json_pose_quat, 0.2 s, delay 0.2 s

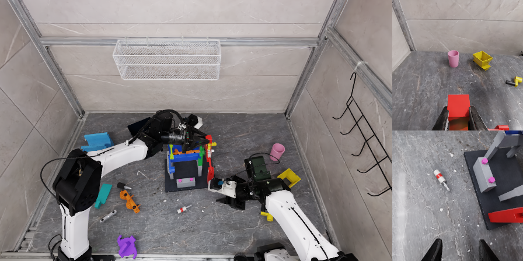R 210 -161 130, 22 65 -73, 98 -14 16, 40. L 396 -107 218, 12 -96 -24, -99 -12 -1, 22. Camera -115 -77 873, 65 1 -76, 1 -100 0
{"right": {"position": [0.210, -0.161, 0.130], "rotation": [0.179, -0.681, -0.631, -0.324], "gripper": 0.040}, "left": {"position": [0.396, -0.107, 0.218], "rotation": [0.407, 0.587, -0.525, 0.464], "gripper": 0.022}}

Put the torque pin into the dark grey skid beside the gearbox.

{"right": {"position": [0.215, -0.108, 0.103], "rotation": [0.133, -0.627, -0.736, -0.217]}, "left": {"gripper": 0.000}}
